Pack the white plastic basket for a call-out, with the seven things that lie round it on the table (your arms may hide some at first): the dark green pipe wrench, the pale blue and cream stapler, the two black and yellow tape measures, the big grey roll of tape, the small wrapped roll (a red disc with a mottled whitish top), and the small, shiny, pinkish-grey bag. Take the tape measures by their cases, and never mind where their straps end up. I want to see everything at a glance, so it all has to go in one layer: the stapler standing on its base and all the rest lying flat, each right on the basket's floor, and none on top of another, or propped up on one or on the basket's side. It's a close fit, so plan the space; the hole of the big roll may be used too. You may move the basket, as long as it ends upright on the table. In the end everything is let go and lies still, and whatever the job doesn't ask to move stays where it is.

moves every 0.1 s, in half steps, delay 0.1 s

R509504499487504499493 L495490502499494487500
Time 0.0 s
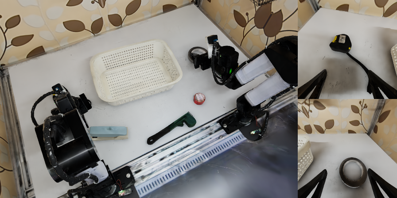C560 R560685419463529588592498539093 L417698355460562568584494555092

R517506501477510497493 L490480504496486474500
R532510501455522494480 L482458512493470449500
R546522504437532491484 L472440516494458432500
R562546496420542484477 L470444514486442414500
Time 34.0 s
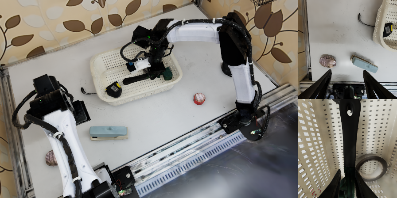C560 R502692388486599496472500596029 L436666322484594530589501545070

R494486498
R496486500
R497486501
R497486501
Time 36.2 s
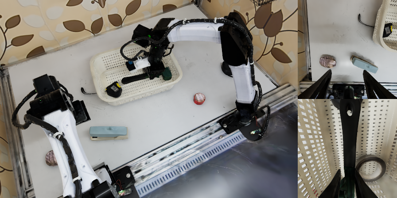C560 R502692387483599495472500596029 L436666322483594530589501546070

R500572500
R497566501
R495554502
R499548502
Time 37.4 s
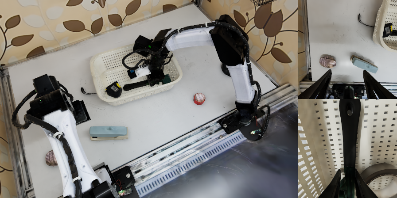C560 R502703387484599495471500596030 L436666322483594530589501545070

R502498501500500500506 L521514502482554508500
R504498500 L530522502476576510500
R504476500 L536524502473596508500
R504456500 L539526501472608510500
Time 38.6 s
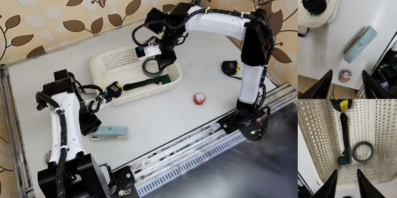C560 R513673390478598502482494598046 L448677323504599510561506421065

R677464511516598492516 L547520502498602484500
R677480518521606496510 L546524500498588484500
R675510523524610504513 L538530498499560487500
R668530529527612509508 L533540499498538488500
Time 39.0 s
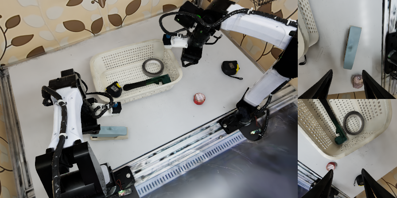C560 R544666390484597519532487594068 L453681324511599504515502401065

R660552532531612519511 L524530499498522488500
R647560538535610525507 L521516502499514491500
R642564540540606534510 L517504505501508492500
R637560544542602539507 L517502501499506491500
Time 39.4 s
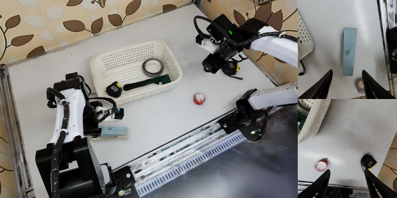C560 R568675390490593535573482567079 L454685324512599503508502400065

R629552545543592542509 L519502497498506490500
R614544543541580541506 L518502494498504490500
R581536545535558536506 L515502495497504492500
R555532545529540529500 L511502494496502494500
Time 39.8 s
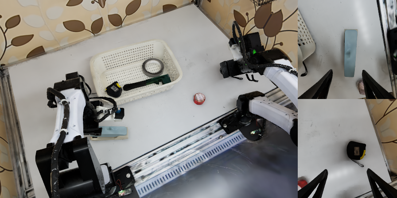C560 R592686393498583555598490517090 L455685324514599504506503400065

R522524546522518520500 L509502495
R501518548520504510500 L505500493
R494506541516498504500 L502500494
R497500529512498503500
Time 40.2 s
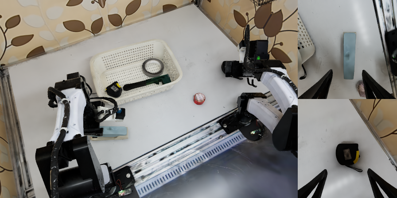C560 R597692397498579561600500504092 L456685324517599502505501400065

R500494522511500500500
R502494516509500499500
R502498510507500499500
R503500508
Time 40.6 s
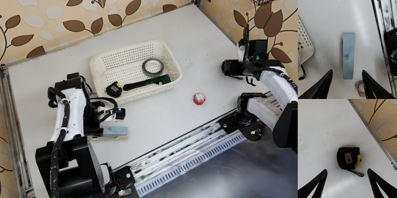C560 R596691400496577563600501505092 L456685323517599502505501400065

R502502505
R503500503
hold
hold
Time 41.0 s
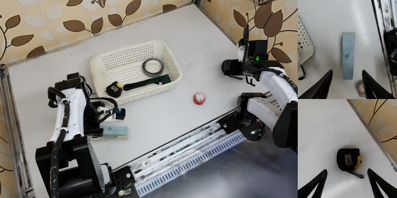C560 R597692401496576565600500505092 L456685323517599502505501400065

hold
hold
L502520501
L506540500
L509560504
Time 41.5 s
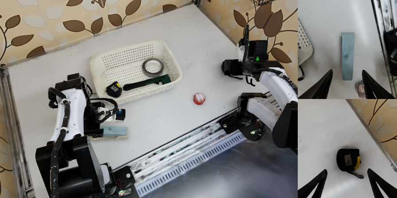C560 R597692401496576565600500505092 L457687322517599500505499400065

L507568514
L504558521507498503489
L500546526507496503489
L497524527509496504495
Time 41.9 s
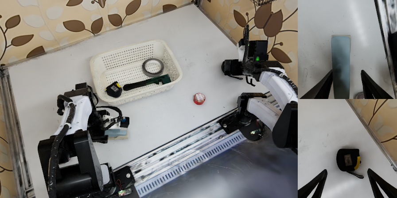C560 R597692401496576565600500505092 L459697320518598498504497400057

L494512524507496503500
L495506517506498502500
L495504513
L496504509503498503490
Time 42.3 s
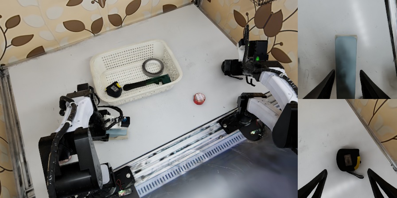C560 R597692401496576565600500505092 L459698322517599501505500400055

L497504507501498503490
L498502506501498503494
L497502503
L497500503
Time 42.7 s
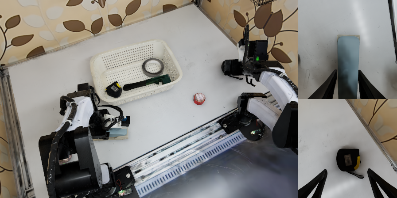C560 R597692401496576565600500505092 L459699323517599501505501400045

hold
L497500501500500500473
L498500499500500500473
L499500502500500500485
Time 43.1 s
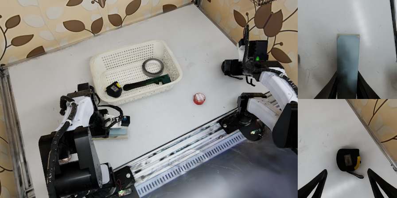C560 R597692401496576565600500505092 L459699323516599501506501400033

L500500500500502500485
L500500500500500500485
hold
L503478503
L505456504503500499490
L520420515510496498490
L535388525515492495490
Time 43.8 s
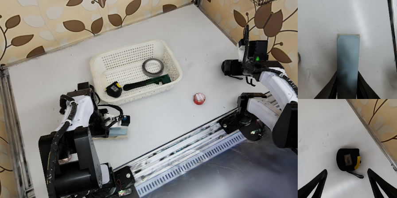C560 R597692401496576565600500505092 L459697324516599501505500400033

L551358534521488496490
L560344534521484491490
L566354545518480488490
L568366555512476486490
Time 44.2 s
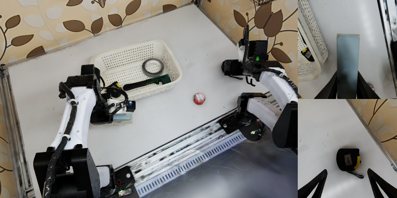C560 R597692401496576565600500505092 L465677332515598514507513401033

L572402582506474485490
L571432605502472486490
L565466625498472488490
L559480633498472488490
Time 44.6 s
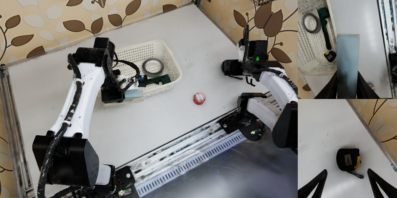C560 R597692401496576565600500505092 L476663346517597518516515402033

L550498625499474493490
L545510614498476495490
L537538587493482497490
L532560568489486500490
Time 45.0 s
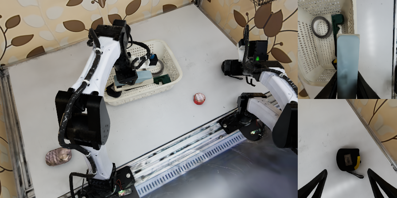C560 R597692401496576565600500505092 L484667365517598513526509404033

L524572547488490502490
L520570541491494501490
L514548534
L509530530507496499490
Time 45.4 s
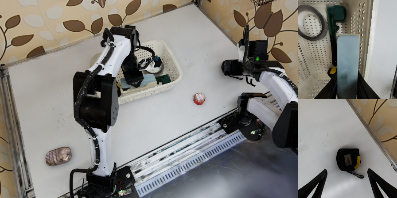C560 R597692401496576565600500505092 L487681370514599502530497405033

L508508523510498498490
L506500516510498498490
L506496511507500499490
L507494509
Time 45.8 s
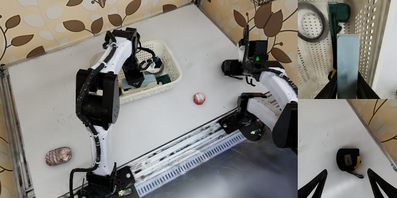C560 R597692401496576565600500505092 L487685372514599503531499405033

L507490509
L507490509505500498490
L505490509
L503490508
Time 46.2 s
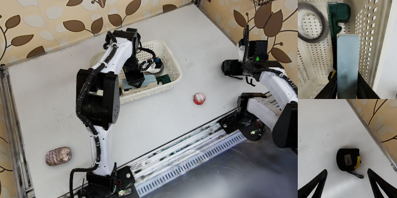C560 R597692401496576565600500505092 L488685372514599504531499405033

L504492506
L502492505
L503492503
L503492503
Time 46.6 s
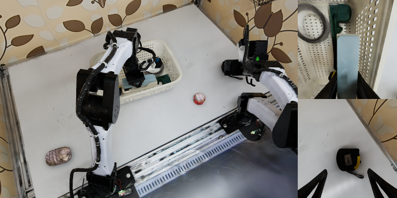C560 R597692401496576565600500505092 L488685373514599505531500405033

L501492503
L502494501
L502496501
L501496498
L501496498
L501496498
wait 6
R501514513 L504516502501498498490
R500530526 L507536503501496498490
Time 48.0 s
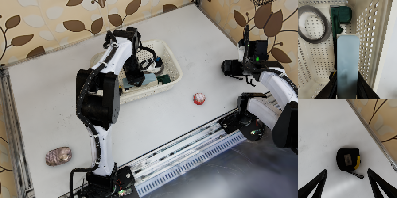C560 R597692401496576565600500505092 L488684373515599506531501405033

R500546541 L507560503
R498548556504502500500 L504578502
R499528560513502501500 L503572503
R499510560518502499500 L501566507
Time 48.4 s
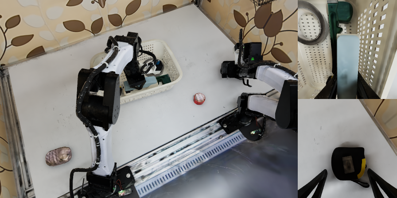C560 R597703403496581558600501505092 L489690373515599506532501405033

R501490548520502500500 L501550507
R499484534517502501500 L500540504
R500486520511502500500 L500536500
R499492513506502500500 L500536496493500501490
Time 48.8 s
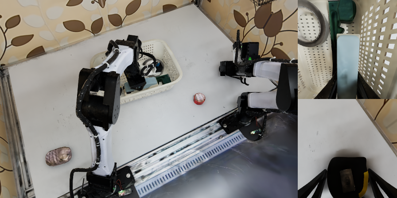C560 R597704408497578562600500505092 L489693375516598510532504405033

R499494508 L499536493493500501490
R499496508 L497536492492500503490
R500496506504502502492 L498534490490500502490
R498498504502502501492 L497530492492500503490
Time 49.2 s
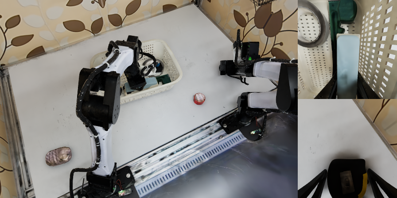C560 R597703409497577564600500504090 L489694375516598510532504405033

R499500502502500501468 L497530492492500503514
R498502499500500500473 L495528491492498503511
R500502500500500500483 L495524491492498503508
R500502500500500500483 L495504496
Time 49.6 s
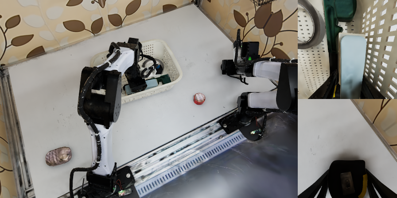C560 R597703410497576564600500504075 L489699373516599505532499405044

R500502500500500500483 L497466503
L497442503
R494484498502498501490 L496414505506492502500
R491466496504498502490 L497392503506484502500
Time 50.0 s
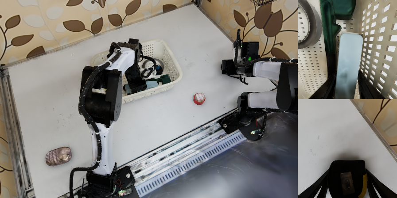C560 R597703410497576565600500504075 L490697374516599505533499406044

R464444493520494504490 L495392496503454503500
R442424499538492507490 L495394491500426504500
R408404503546490510490 L490402487500404504500
R393398503542492513490 L486408486500392504500
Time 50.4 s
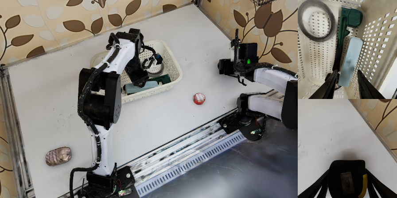C560 R587694408490567574599501513075 L490684375513599509557500418044

R382390507523498512490 L473414476500386504500
R385380515509504510490 L462416467500384504500
R385364526501510509490 L441422449501382507506
R384362528498510510490 L426426434501382507506
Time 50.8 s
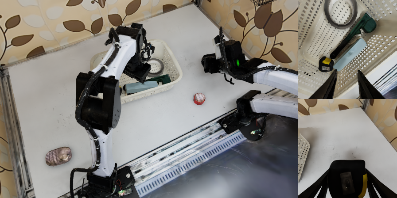C560 R566683406478563574597504525075 L488677372506599511588500453045

R382384513493506506490 L403436410499382513509
R378398506492502503490 L385450391496382516506
R369428493490496498490 L370464381494380519510
R361448485489492495490 L365474376495380522507
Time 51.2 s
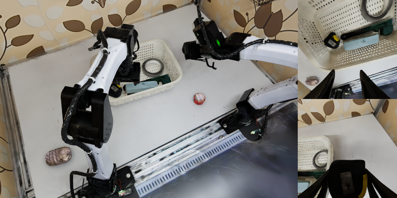C560 R542668407474567569595507530075 L477670359496599509600503506056

R358474477489488491490 L369486378500380526509
R356488477491486490490 L374496380501380529506
R355502478495486491490 L383510386504382532508
R354508480497488492490 L386520394508382534505
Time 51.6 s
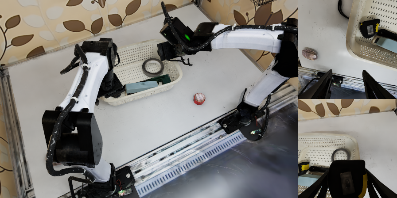C560 R516668402471575559592504540075 L459670341484599500579513560068

R352514486500492496490 L391530398511384537507
R348516491503494499490 L393536408516386539505
R349520493 L395538413521388543507
R352522497506502502490 L396540417524390547505
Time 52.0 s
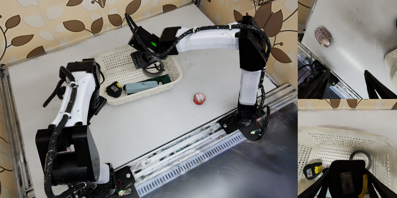C560 R490676398470579554588501548075 L444678325474596487530521593077

R361520500507502503490 L398536423525396549506
R372516501507504503490 L402532429526402552500
R401512504508504501490 L412528441525418549505
R424508505506504500490 L419526449522432546500
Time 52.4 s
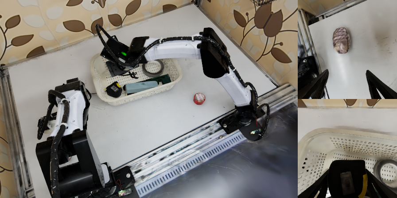C560 R465685395467579553587503550075 L431688311466591478475514596084

R463508506507504499490 L434522466516458535500
R489510511508506497490 L446518479511476526500
R504500512508506497490 L463504491507490520500
R503490514507506499490 L472494495502496516500
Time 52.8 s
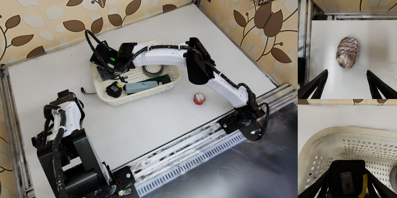C560 R457690394468579552586502550075 L424694306461589476453503588086

R501484513506506500490 L479488493499498513500
R501482513506504500490 L483486489497498512500
R499478513508504501490 L486486486496498509500
R499476513507504503490 L487486484494498508500
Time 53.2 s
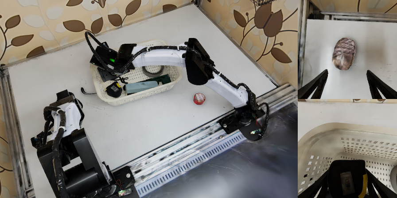C560 R458691395469579552587501550075 L422694307459588478452499588086

R497478512507504503490 L489488485494500508500
R499486508 L494490489496500505500
R500490506 L498494490
R501498503 L500498494
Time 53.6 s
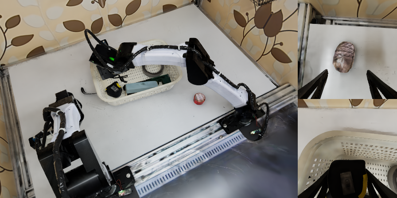C560 R457688396469577555587501549075 L421693306456587477451498587086

L502500496
hold
hold
hold
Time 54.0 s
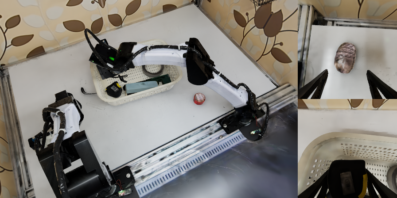C560 R457688396469577556588501548075 L421693305456586476451499587086

hold
R499520502 L500504496500512500500
R499538502 L500508489500522500500
R499560502 L494520484500526500500
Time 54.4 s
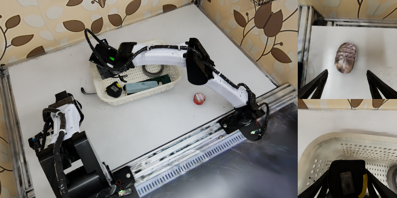C560 R457689396469577556588501548075 L421693304456586476454501589086

R499576502 L483528489502528501500
R495568502 L468544498502520501500
R491554505 L461556505504514502500
R491530505 L463550517507510503494
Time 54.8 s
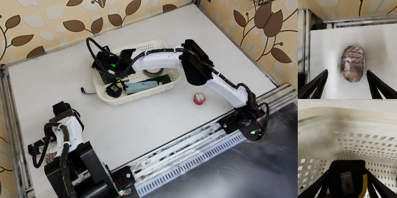C560 R458699396471578555588499548075 L419698299454586477462504592086

R491512505 L467542521509510504494
R494504504 L476522527511508505500
R497506503 L483510525512506503500
R499508502 L490504524510504502500
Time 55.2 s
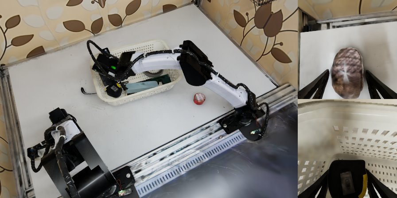C560 R457700396469577556588500548075 L416704298453586478465505593081

R499508502 L494504519509502499500
R501506503 L496506516509502499490
R500504500 L498506514507500499490
R500504500501500498514 L497504512507500499467
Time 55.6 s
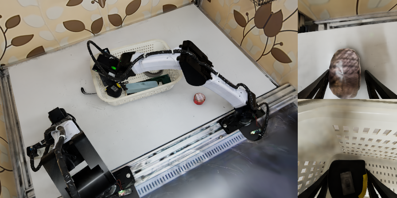C560 R457701396469577556588501548075 L415704299452586480466503594074

R501502498501500498514 L499504508504500500472
R500500500501500498512 L500502506503500499483
L500502504503500499485
R503480499 L501502503503500499485
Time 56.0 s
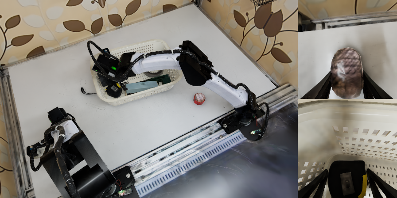C560 R457701396469576557588501548088 L415704300452586481466501594059

R503458499 L501502503503500499485
R503434497500488496500 L504486506
R506418496499478493500 L507470509501504498490
R519414491497462486500 L520454530503512497490
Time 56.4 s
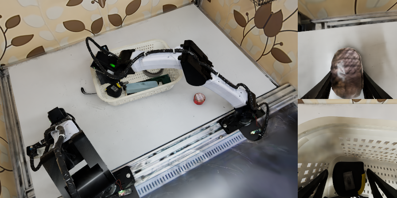C560 R456697397468576557587500549088 L415704300453586482466501594059

R524396488495448485500 L529440551503520497490
R553390483492452482500 L547426578506530496490
R584402476488458476500 L559418592507536494490
R620424461484462465495 L569410598507540494490
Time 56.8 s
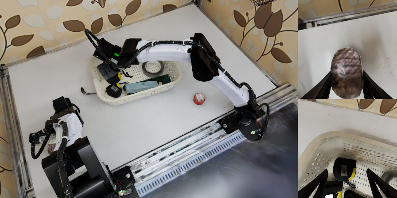C560 R460684396464579550577495564088 L420697312453588493480497598059

R646440451481462457495 L573406600506542496490
R667452442479460457495 L575406601505542498490
R678454438479458463500 L573410600504542502490
R682458433480456470500 L573414600503544503490
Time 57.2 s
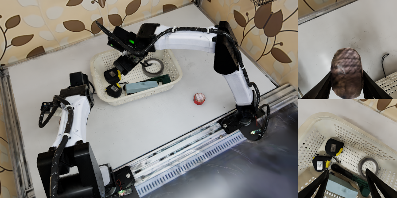C560 R481675391472587540564486575082 L432682332456589512506490599059

R678460431480456474500 L572414602504546506490
R670464430481454479500 L576424610501554509490
R668470429480452481500 L580436616496562514490
R672490427478450480495 L584456620491572516490
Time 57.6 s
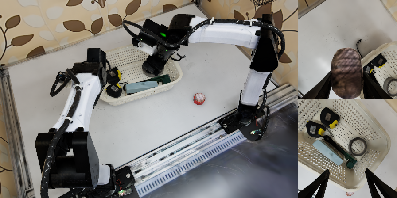C560 R508667384476592530548485586082 L445670351461588526532486594059

R674506425478448480495 L587470623488578519490
R671538424476446479500 L589492624489576521490
R662564425475444481500 L589506630492574520490
R643582428475444483500 L586532627495558517490
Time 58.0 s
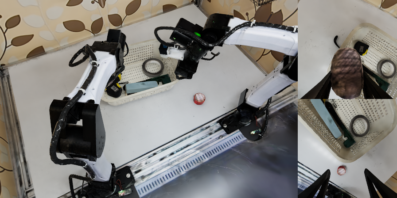C560 R535668376479596519528487595077 L460669371467588534565495575059

R624588432475446487500 L581548627500544515490
R592578441477452493500 L571560616504528510490
R567570450480458496500 L564564607508516508490
R529556462484468502500 L549552590509506504490
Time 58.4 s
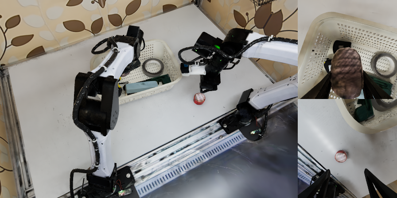C560 R555682370486599508508493599077 L472682388471589536581503559059

R506548470487478505500 L539542577512502503490
R495528476489486506500 L525526554512500503490
R495514481491490507500 L514518534512500503490
R497506481491492505500 L508502523512498503490
